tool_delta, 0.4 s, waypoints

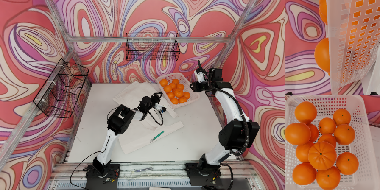R 361 621 596, -21 68 70, 96 0 29, 51. L 139 770 612, 71 9 70, -11 99 -3, 76. Camera 881, 0 77 63, 100 0 0

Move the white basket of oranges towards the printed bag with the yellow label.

R505501497500502500499 L503502503500501500499
